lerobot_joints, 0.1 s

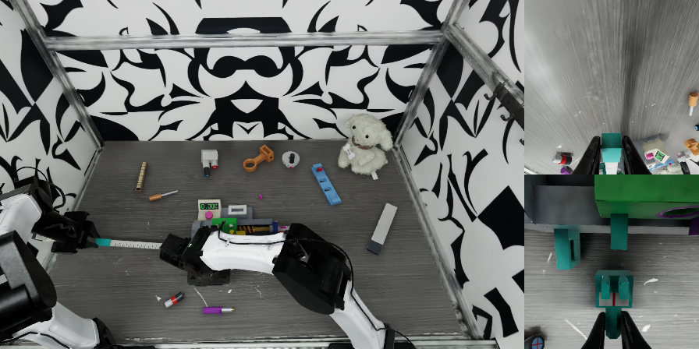R joints 67 125 94 -55 13 66, 204 81 34, 24 -1 -97, 2 -100 1, 13. L joints 30 90 65 -58 17 -56, 275 400 105, 20 -23 -95, 97 -7 22, 17. Camera -130 -47 861, 64 -1 -77, -1 -100 0
{"right_j1.pos": 67.2, "right_j2.pos": 124.7, "right_j3.pos": 93.8, "right_j4.pos": -54.5, "right_j5.pos": 13.1, "right_j6.pos": 65.7, "right_grip.pos": 15, "left_j1.pos": 30.3, "left_j2.pos": 90.5, "left_j3.pos": 64.7, "left_j4.pos": -58.4, "left_j5.pos": 17.1, "left_j6.pos": -56.2, "left_grip.pos": 19}

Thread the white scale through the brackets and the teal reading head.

{"right_j1.pos": 67.2, "right_j2.pos": 124.7, "right_j3.pos": 93.8, "right_j4.pos": -54.5, "right_j5.pos": 13.1, "right_j6.pos": 65.7, "right_grip.pos": 0, "left_j1.pos": 31.0, "left_j2.pos": 92.0, "left_j3.pos": 61.6, "left_j4.pos": -56.8, "left_j5.pos": 15.2, "left_j6.pos": -53.2, "left_grip.pos": 3}
